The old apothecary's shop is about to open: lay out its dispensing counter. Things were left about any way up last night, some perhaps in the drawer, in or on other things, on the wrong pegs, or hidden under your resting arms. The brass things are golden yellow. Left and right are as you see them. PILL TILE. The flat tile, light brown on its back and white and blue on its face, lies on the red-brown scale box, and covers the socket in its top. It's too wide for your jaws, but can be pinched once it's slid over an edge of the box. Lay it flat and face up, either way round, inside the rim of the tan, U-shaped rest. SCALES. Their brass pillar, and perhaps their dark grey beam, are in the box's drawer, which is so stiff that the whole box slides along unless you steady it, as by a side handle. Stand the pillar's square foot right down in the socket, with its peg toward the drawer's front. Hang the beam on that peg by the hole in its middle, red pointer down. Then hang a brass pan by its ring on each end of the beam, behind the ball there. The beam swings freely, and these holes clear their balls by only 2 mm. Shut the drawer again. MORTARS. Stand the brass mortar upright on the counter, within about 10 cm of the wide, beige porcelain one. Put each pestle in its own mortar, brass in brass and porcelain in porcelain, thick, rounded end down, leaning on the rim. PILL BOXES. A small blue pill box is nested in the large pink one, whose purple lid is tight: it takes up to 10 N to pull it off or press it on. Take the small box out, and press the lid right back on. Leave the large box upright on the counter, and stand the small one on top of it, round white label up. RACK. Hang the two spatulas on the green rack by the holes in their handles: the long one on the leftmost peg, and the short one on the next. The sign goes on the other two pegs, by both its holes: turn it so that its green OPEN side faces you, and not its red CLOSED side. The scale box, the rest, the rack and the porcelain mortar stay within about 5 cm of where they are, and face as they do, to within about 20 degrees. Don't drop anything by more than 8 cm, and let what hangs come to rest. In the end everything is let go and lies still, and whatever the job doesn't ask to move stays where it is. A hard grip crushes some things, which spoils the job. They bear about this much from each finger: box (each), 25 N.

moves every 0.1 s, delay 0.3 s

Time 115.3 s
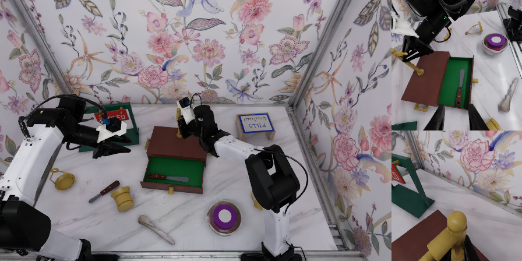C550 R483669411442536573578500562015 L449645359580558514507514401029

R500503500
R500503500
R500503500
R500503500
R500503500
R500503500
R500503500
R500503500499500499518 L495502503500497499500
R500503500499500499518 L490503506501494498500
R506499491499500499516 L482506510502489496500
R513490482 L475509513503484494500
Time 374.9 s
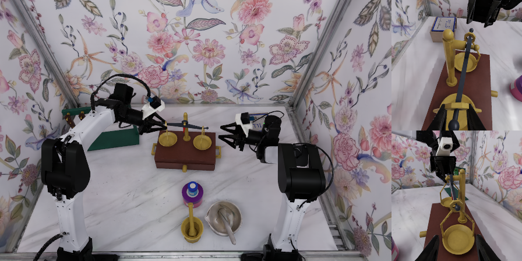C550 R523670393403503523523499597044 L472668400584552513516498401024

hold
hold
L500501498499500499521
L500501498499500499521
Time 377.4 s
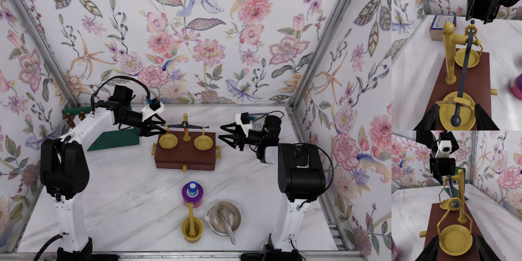C550 R523670393403503523523499597045 L470669399584553513516498401044

L485488469498503498500
L488495464497503498500
L488501463497503498500
L489506465495502498500
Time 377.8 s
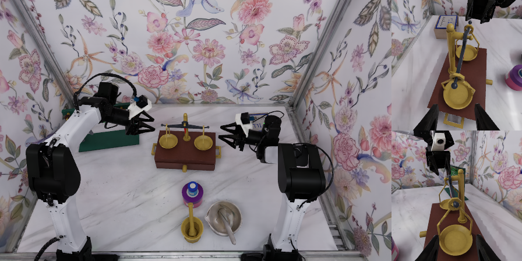C550 R523670393403503523523499597045 L461663396583553516518501402044

L489500469497502498500
L491498473498502497500
L491501473496501497500
L492502475496501497500
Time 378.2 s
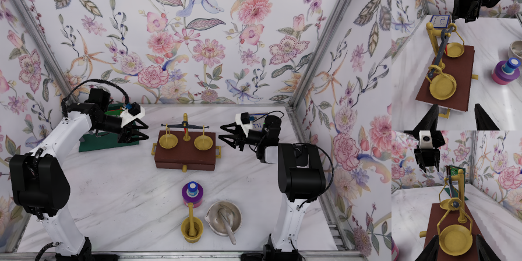C550 R523670393403503523523499597045 L457660384583553515516501401044

L495503482496501498500
L497503485496501498500
L497504487496501498500
L496505487495501497500
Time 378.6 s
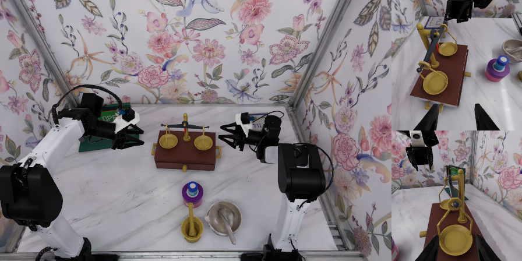C550 R523670393403503523523499597045 L454658377583553515516502401044

L496504487495501497500
L496504488495501497500
L497504487495501498500
L497503488496501498500
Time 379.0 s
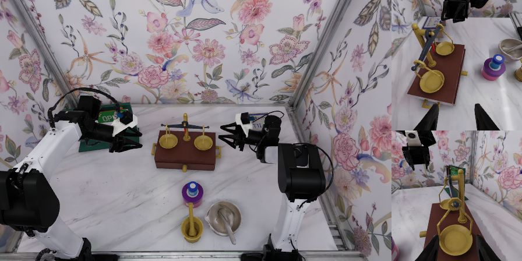C550 R523670393403503523523499597045 L453658374583553515516503401044

L498504491496501497500
L499505494495501497500
L499505496495501497500
L500506496495501498500
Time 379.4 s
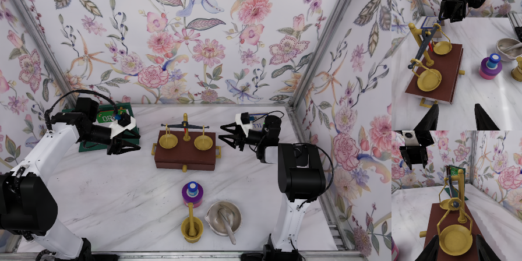C550 R523670393403503523523499597045 L452658372583553515516503401044

L500505497495500497500
L500506498495500498500
L500505499496500498500
L500504500497500499500
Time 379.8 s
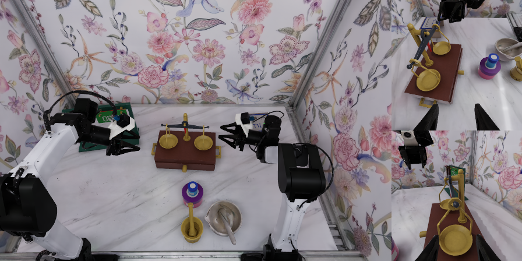C550 R523670393403503523523499597045 L452657371584553514515503401044

L500505501
L500505501
L500503501
hold
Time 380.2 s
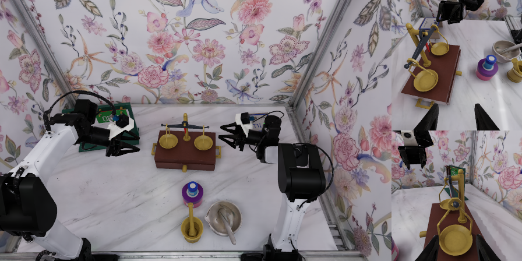C550 R523670393403503523523499597045 L452658370585551513515500401044

hold
hold
hold
hold
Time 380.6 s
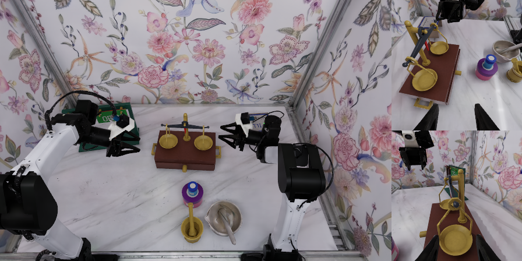C550 R523670393403503523523499597045 L452659370585551512515498401044

hold
hold
hold
hold
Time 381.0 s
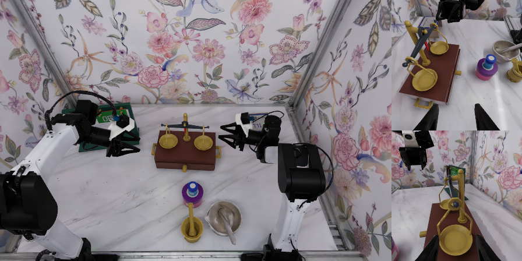C550 R523670393403503523523499597045 L452659370585551512515498401044

hold
hold
hold
hold
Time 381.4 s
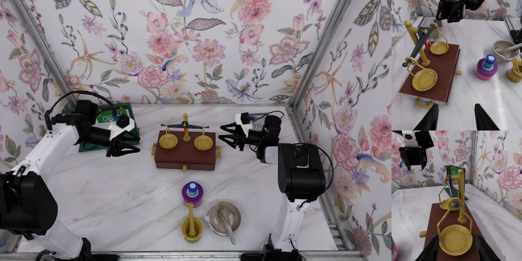C550 R523670393403503523523499597045 L452659370585551512515498401044

done
